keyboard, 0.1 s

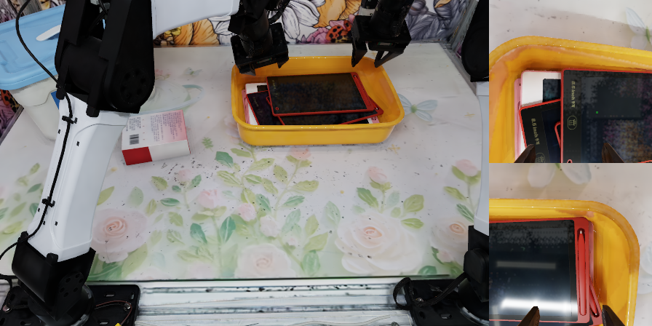R 259 430 678, -8 97 23, 100 8 3, 49. L 42 430 659, 21 87 45, 96 -26 7, 52. Camera 547, -1 75 67, 100 1 0

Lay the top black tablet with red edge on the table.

R> f1 w1 L> f1 w1 x1
